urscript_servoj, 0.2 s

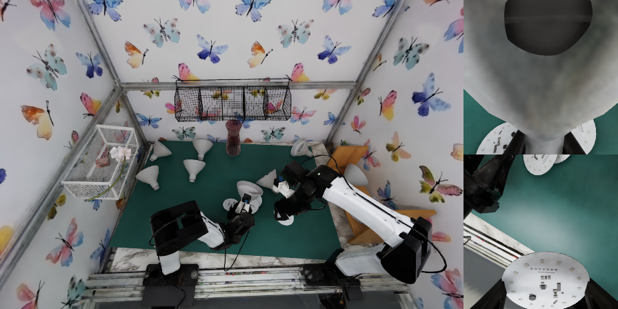R joints 39 79 72 -76 -12 14, 171 -125 184, -4 24 -97, 42 -88 -24, 77. L joints -65 101 29 42 -44 -14, 268 19 83, 90 -28 -35, -34 -93 -13, 34. Camera -149 81 885, 66 0 -75, 0 -100 1
servoj([0.6741, 1.3775, 1.2500, -1.3290, -0.2052, 0.2374]) # right
rq_move(42) # right
servoj([-1.1286, 1.7633, 0.4999, 0.7395, -0.7675, -0.2424]) # left
rq_move(161) # left

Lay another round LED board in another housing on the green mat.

servoj([0.6577, 1.4456, 1.4080, -1.4594, -0.2789, 0.3474]) # right
rq_move(60) # right
servoj([-1.2944, 1.8189, 0.4049, 1.0021, -0.9722, -0.2068]) # left
rq_move(255) # left
